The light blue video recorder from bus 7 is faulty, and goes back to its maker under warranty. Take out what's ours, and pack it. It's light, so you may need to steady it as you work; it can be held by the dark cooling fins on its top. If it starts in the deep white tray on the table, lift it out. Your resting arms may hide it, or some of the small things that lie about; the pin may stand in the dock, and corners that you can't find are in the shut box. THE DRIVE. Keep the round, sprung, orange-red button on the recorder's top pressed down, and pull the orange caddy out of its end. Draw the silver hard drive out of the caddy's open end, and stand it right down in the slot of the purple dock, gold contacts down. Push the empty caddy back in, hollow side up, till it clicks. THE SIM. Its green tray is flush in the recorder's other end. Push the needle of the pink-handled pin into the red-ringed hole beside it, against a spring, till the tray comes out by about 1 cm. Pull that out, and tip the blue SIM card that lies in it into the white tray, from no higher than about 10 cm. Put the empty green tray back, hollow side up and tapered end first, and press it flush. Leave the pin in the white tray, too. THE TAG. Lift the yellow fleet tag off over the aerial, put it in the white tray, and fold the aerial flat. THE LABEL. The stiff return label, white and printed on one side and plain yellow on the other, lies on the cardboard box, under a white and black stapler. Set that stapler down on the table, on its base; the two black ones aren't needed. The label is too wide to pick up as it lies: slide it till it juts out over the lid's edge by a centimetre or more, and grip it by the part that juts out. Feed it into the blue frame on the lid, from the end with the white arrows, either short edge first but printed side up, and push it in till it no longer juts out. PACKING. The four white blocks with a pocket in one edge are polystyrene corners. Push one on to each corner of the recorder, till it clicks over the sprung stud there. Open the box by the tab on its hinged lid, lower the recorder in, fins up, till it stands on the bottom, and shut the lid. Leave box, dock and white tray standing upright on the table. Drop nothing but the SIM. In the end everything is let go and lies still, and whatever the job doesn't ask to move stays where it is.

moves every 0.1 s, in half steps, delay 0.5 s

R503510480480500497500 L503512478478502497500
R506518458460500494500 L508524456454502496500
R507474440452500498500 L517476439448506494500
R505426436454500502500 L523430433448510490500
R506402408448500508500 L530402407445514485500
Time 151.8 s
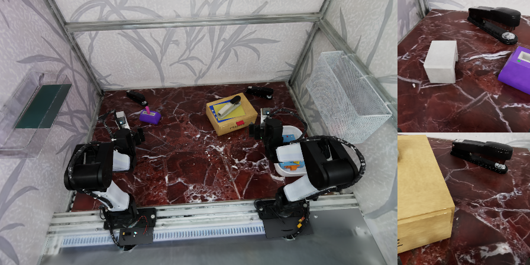C555 R571697398505540591599485501094 L411699390471537588595504530094

R508412380435500511500 L538408380433518483500
R513434356423500510500 L543430356421520480500
R517444347417502510500 L545436344415520480500
R517454353419502510500 L543438348419520482500
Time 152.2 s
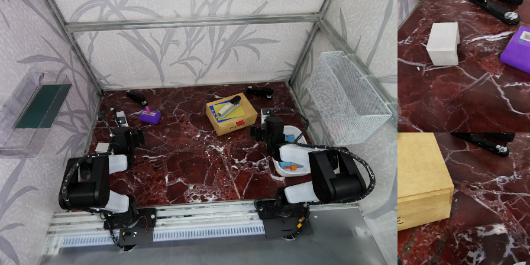C555 R572691393506553585599484503094 L412693385473551582596507528094

R513454360425502510500 L541438354425518482500
R512466378434502509500 L536456372433518485500
R509472392439502509500 L533466389439516487500
R508476416454502508500 L526472413452514490500
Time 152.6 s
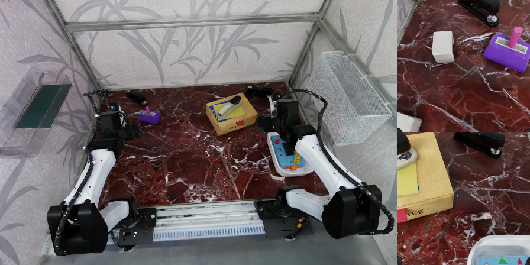C555 R573669381502569572599490506094 L417671373483568571598505518094

R505474436466502506500 L521468435466510492500
R502486454478500505500 L514480453478508495500
R500494466484500503500 L510490466486506497500
R499502474488498501500 L507500474488504497500
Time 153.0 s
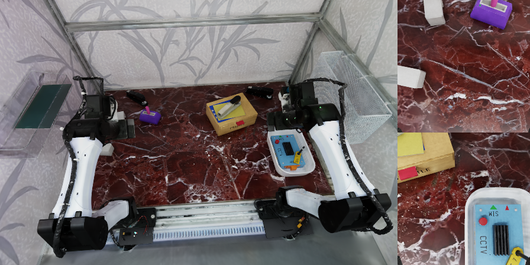C555 R576658367500586551600496507094 L421658359493585552599503510094

R499498482492498502500 L507498482492504498500
R499496488 L507496486494504498500
R498494490 L504494490
R498496492 L504494492
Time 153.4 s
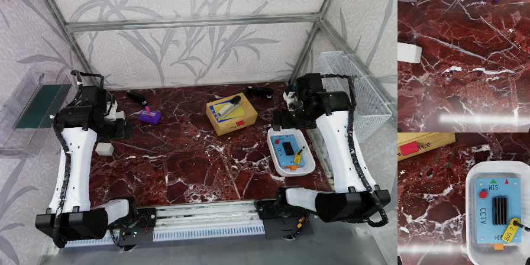C555 R576655361499591541600499506094 L423654354496591542600501507094

R500498494 L502496496
hold
hold
hold
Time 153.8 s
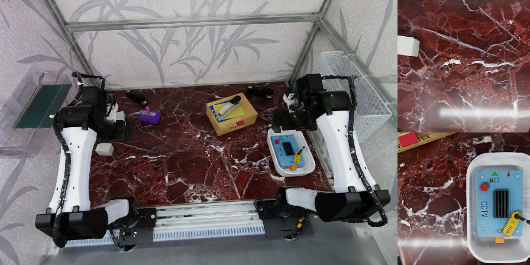C555 R576655360498592539600500506094 L423654352497592539600501506094

hold
hold
R490502540506524504500
R482506575512548509500
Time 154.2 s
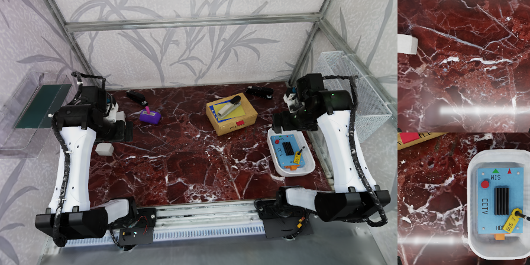C555 R576654359498593537600500506094 L424654351498592538600500505094

R459516612512562511491
R441522635514566511491
R429524643516568511489
R423522639518570511494
R422516632521570511491
R420518628520570509494
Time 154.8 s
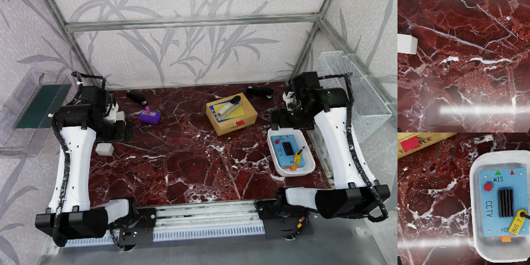C555 R573656365499593537600503494090 L424654351498592538600500505094

R420530622518568507493
R418536618516566507495
R425540609518560505500
R429540599518554505500
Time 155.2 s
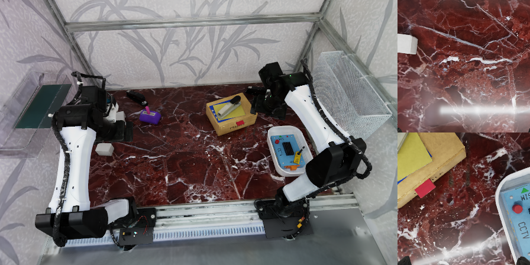C555 R558663386505593536595507468077 L424654351498592538600500505094

R440540583516544505500
R446538576518536505500
R474544539510526498500
R498548510502518492500
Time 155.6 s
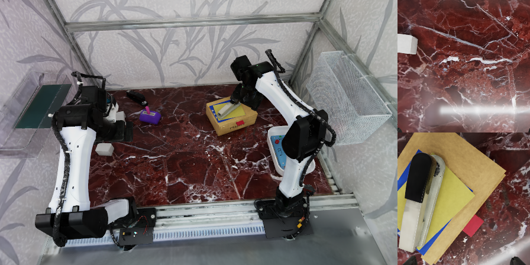C555 R542670406511592538582513444069 L424654351498592538600500505094

R508532498502512492500
R510520498502508490500
R506510500504506492500
R506502502506504492500
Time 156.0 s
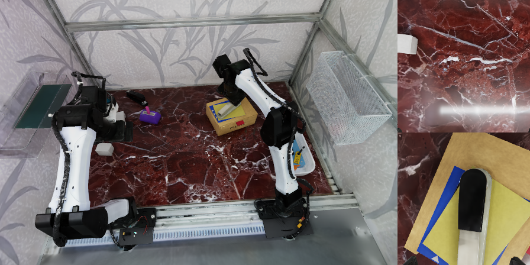C555 R532678419514590541571520432069 L424654351498592538600500505094

R506504500504504492500
R506504500504504492500
R504500498504504494500
hold
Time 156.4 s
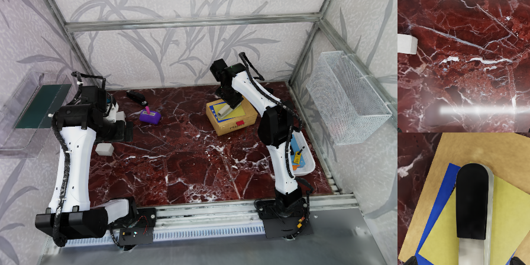C555 R532681418515591539569518430069 L424653351498592538600500505094

hold
R502494500
R502492500
R502494500
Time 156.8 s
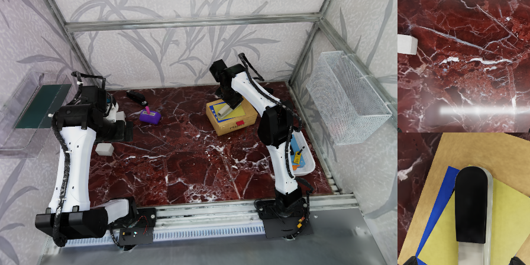C555 R533682419518590540568518429069 L424653351498592539600500505094

R502494498
R500494498
R500494498
R500492500
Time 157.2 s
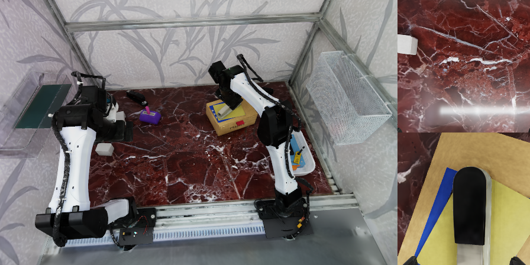C555 R533683419519589540568517429069 L424653351498592539600500505094

R500494500
R500494500
hold
hold
hold
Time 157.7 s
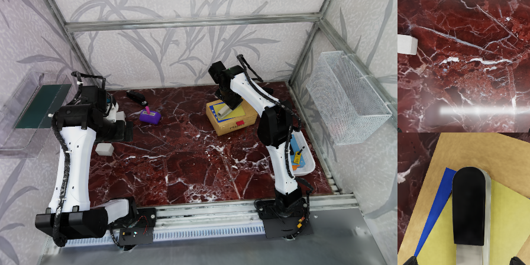C555 R533683418519589540568517429069 L424653351498592539600500505094

R488498491498502500500
R477498483498504500500
R477498485
R482504489
R494510496
R504510500
R504510500
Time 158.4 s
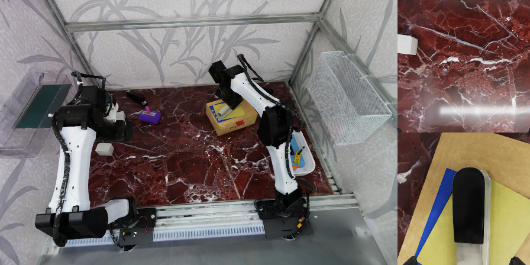C555 R532681418519589541567518428069 L424653351498592539600500505094

R502510500
R502510502
R502510502
R500512502
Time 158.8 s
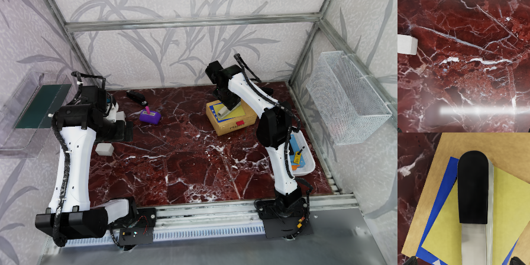C555 R530680416518589541567519428069 L424653351498592539600500505094

R500516500
R500516500
R500510500
hold
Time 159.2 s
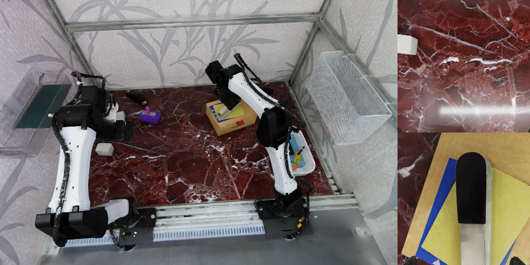C555 R530680416519589541567519428069 L424653351498592539600500505094

hold
hold
R507514512504498502500
R515526525506496504500
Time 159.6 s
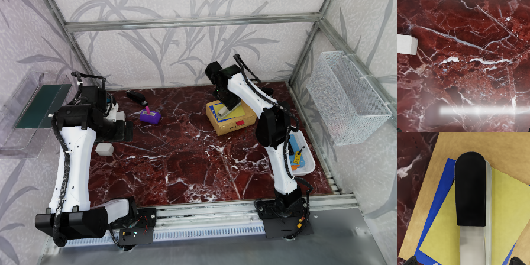C555 R530681416520589540567517428069 L424653351498592539600500505094

R517536525506496504500
R517524525508496504500
R507514520510498506500
R497510514510496508500
R496510506508496506500
R500510502506496506500
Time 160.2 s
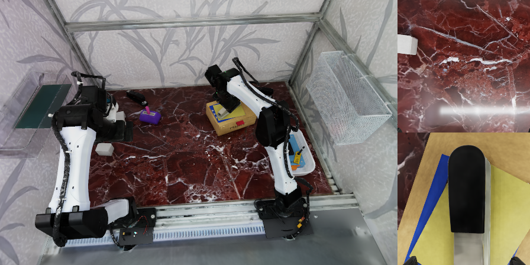C555 R532688417521590538567515428069 L424653351498592539600500505094

R498506502504496506500
R498506502
R498506502
R498506502
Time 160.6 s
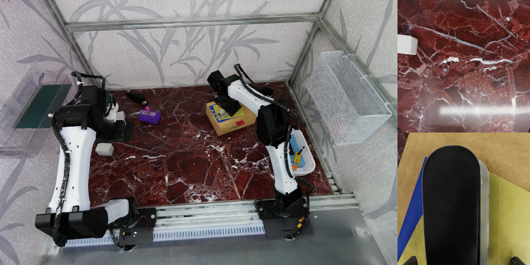C555 R533695418522590539567515428069 L424653351498592539600500505094

R500506502
R498506502
R498506502
R498506502
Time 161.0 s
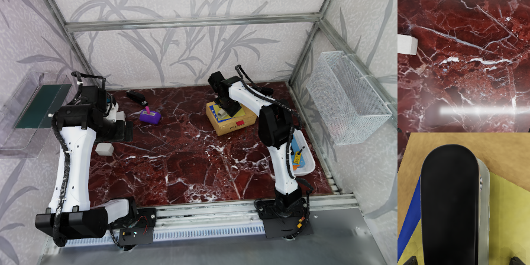C555 R533695418521589540568517428069 L424653351498592539600500505094

R498506502500498504460
R498506502500498504460
R498504500500498504460
R498502502500498504465
R498502502500498504465
R498502502500498504465
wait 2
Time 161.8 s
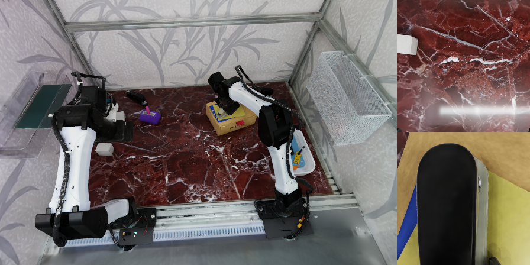C555 R533695418521589540568517428036 L424653351498592539600500505094

hold
hold
hold
hold
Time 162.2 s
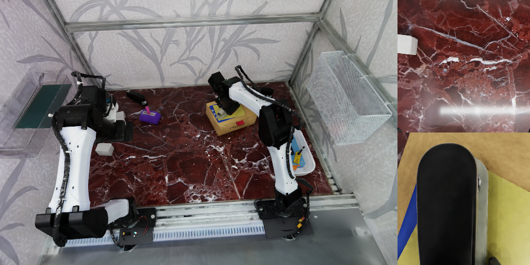C555 R533695418521589541568517428036 L424653351498592539600500505094

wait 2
R504480490494498500490
R513460477488498493490
R517430481488496493490
R518402491490492492490
R543378526502492496490
R570370547506492496490
R607382555508492494490
R629396556508492490490
R642420547507490488490
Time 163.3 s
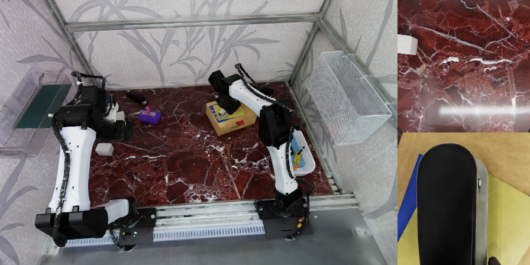C555 R534689417522591536569512429036 L424653351498592539600500505094

R640434547509488488490
R640462547509488486490
R640480551511490486490
R628516552509490488490
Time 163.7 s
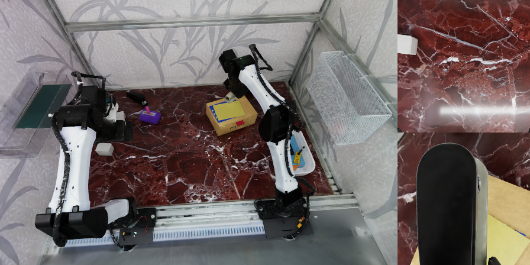C555 R548671427521588542570517431036 L424653351498592539600500505094

R618538552508492490490
R588562540508492492490
R566568533510494494490
R539570522512494497490
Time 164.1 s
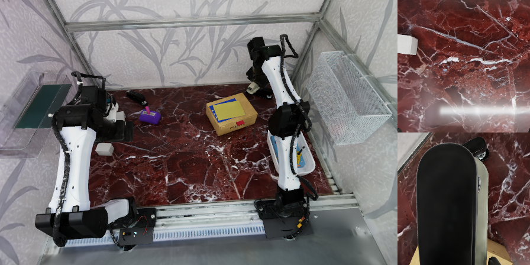C555 R573669434526587541571512431036 L424653352498592539600500505094

R519556517514494497490
R507536520520494499490
R505518524522496499490
R501498530524498499490
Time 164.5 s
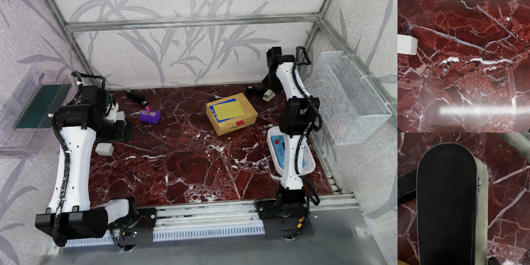C555 R593690434529591530571500430036 L424653352498592539600500505094

R502486532522500499490
R502468532522500499490
R501464524516500499490
R501462520514500499490
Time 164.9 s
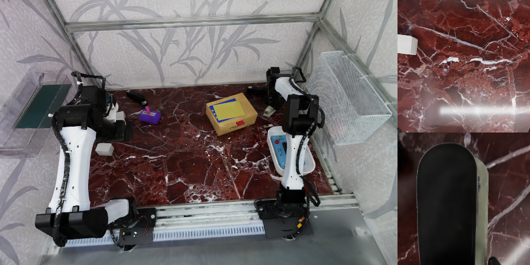C555 R595712429529593523573494432036 L424653352498592539600500505094

R501460520514500499490
R499468520514500501490
R501476520514500501490
R499484518512500501490
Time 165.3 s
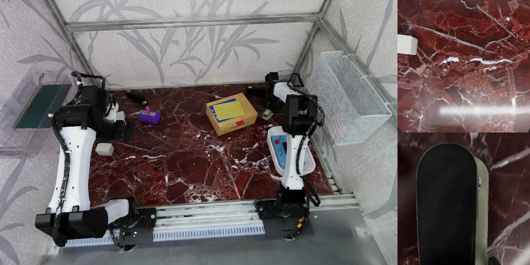C555 R595715431529592527573497432036 L424653352498592539600500505094

R499490514510500500490
R498498508506498500490
R498506504
R498506504
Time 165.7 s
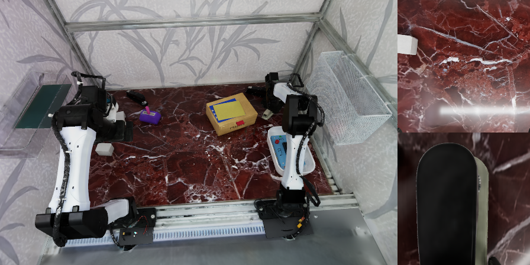C555 R595715432529591529573498432036 L424653352498592539600500505094

R498506504
R498506504
R498506502
R498504502502500500540
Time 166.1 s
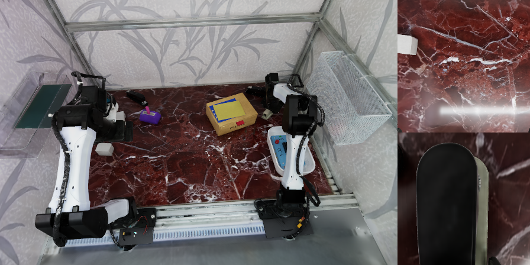C555 R596715433529590531573500432036 L424653352498592539600500505094

R500504502500500500540
R500504502500500500540
R500498506502500500512
R500498506502500500507
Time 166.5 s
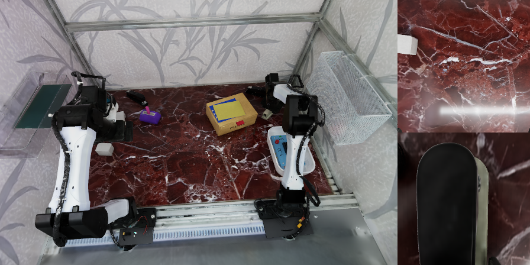C555 R596715433529590532573500432036 L424653352498592539600500505094

R500500504
hold
hold
hold
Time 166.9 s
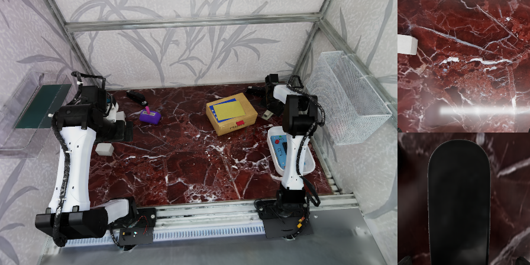C555 R596716433529590532573500432083 L424653352498592539600500505094

R498502492496500502500
R499504484492500502500
R499476482490500502500
R497450480490500502500
R499416486494500502500
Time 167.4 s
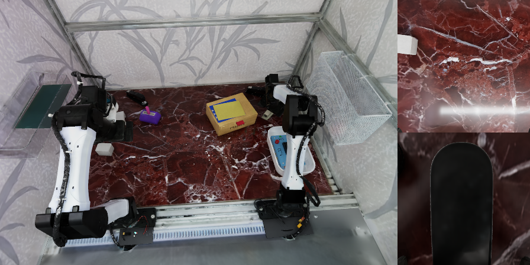C555 R596716433529590532573500432085 L424653352498592539600500505094

R498392492
R498384492500500500500
R498382492502500500500
R498396492504500500500
R498402494506500500500
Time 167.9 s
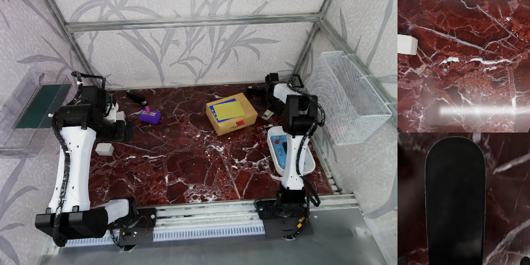C555 R596713432529591529573498432085 L424653352498592539600500505094

R500422492
R498440490
R499454486
R498456490
